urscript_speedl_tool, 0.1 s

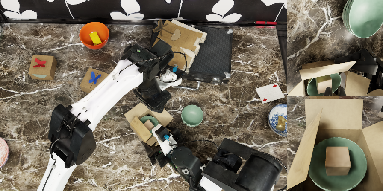R 20 917 255, -58 37 72, 78 0 63, 83. L 32 834 321, 27 94 -22, 63 -34 -70, 8. Camera 939, -2 92 40, 100 2 0

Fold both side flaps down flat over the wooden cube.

speedl(in_tool([0.000, 0.000, 0.000, 0.01, 0.00, 0.02]), a=5) # right
rq_move(36) # right
speedl(in_tool([0.010, -0.051, 0.129, 0.02, -0.14, 0.01]), a=5) # left
rq_move(235) # left
